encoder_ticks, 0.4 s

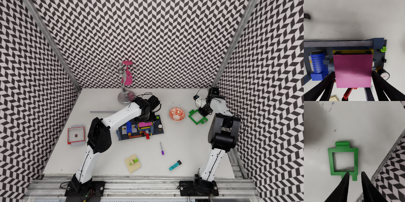R joints -15 115 90 -45 -4 -50, 448 -414 73, 34 -3 -94, 54 -82 22, 29. L joints -44 131 121 -70 -13 -53, 372 -9 89, 25 4 -97, 17 -99 0, 82. Camera -107 -60 880, 63 0 -77, 0 -100 -1
1875,3354,3069,1538,2002,1482,29,1542,3540,3426,1246,1905,1444,82

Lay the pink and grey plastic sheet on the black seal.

1875,3354,3071,1538,2002,1482,29,1542,3541,3419,1256,1905,1444,75
